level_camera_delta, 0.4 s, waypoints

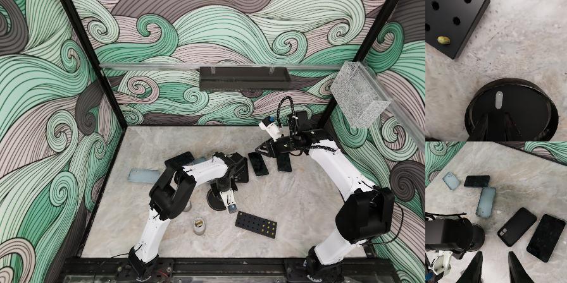R 192 665 522, -64 68 35, 69 31 66, 30. L 56 874 408, 7 99 -11, -95 4 -30, 21. Camera 908, 0 77 64, 100 0 0

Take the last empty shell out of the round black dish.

R500500500500500500501 L498515496497500503501
